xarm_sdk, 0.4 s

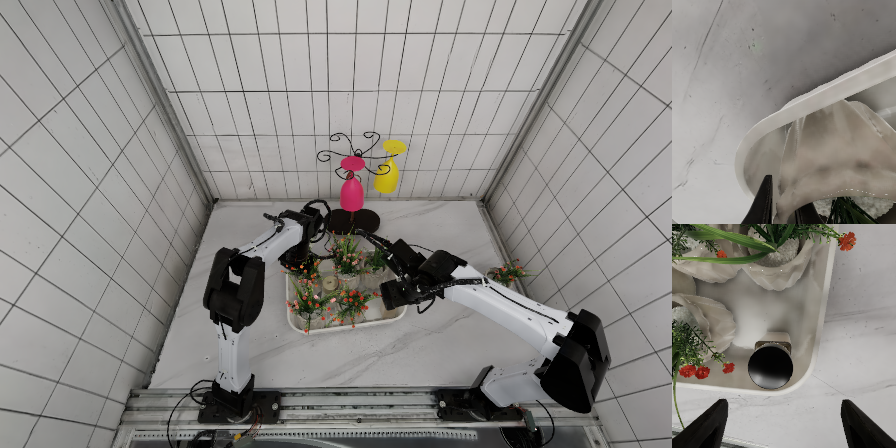R 236 -117 151, 28 6 -96, 25 -97 1, 78. L 358 182 79, 4 16 -99, -37 -91 -16, 12. Camera -120 59 882, 64 0 -77, -1 -100 0
right.set_servo_cartesian([235.8, -117.4, 151.3, 179.4, -16.5, 14.4])
right.set_gripper_position(717)
left.set_servo_cartesian([358.5, 182.2, 79.4, -170.8, 1.2, -22.0])
left.set_gripper_position(109)

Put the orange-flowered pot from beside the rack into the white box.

right.set_servo_cartesian([235.9, -117.3, 151.2, 179.3, -16.5, 14.4])
right.set_gripper_position(718)
left.set_servo_cartesian([359.8, 181.9, 59.0, -170.7, 1.0, -22.1])
left.set_gripper_position(0)
